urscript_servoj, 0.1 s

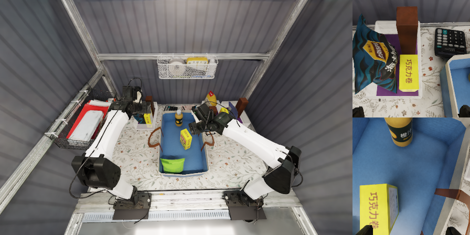R joints 39 95 89 -52 11 16, 344 -63 219, 51 19 -84, 34 -94 0, 67. L joints -6 95 96 -46 -4 -2, 459 269 281, 71 -2 -71, -3 -100 0, 88. Camera -50 61 797, 63 -1 -77, -2 -100 -1
servoj([0.6771, 1.6563, 1.5589, -0.9139, 0.1913, 0.2825]) # right
rq_move(62) # right
servoj([-0.1019, 1.6525, 1.6767, -0.8032, -0.0626, -0.0332]) # left
rq_move(2) # left

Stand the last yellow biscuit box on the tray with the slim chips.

servoj([0.7482, 1.6257, 1.5070, -0.8854, 0.2043, 0.3062]) # right
rq_move(0) # left
